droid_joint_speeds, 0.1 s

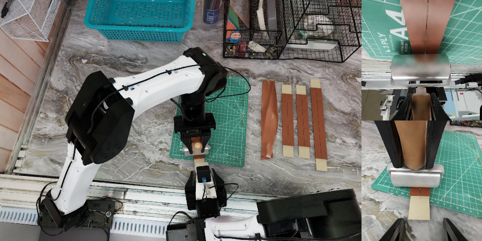R joints 98 112 44 -27 61 93, 108 -37 17, 87 7 -49, 11 -99 5, 52. L joints -48 131 105 -88 31 -48, 168 -19 73, -61 -7 -79, 11 -99 1, 22. Camera -1 -3 721, 36 4 -93, 2 -100 -4

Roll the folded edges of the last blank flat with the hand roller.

[0.00, 0.03, 0.02, -0.04, -0.01, 0.03, 0.40, 0.13, -0.15, 0.17, -0.30, -0.21, 0.40, 1.00]
